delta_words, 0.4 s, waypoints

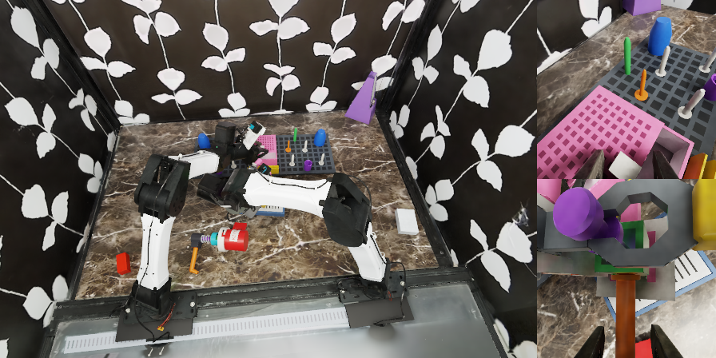R -70 756 430, 9 83 55, 80 27 -53, 36. L -34 800 660, 72 48 51, 58 -1 -81, 37. Camera 880, -1 84 55, 100 1 0

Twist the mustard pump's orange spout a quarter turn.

R right 1 up 1 tipaway 0 close 36 L up 1 ccw 1 close 1
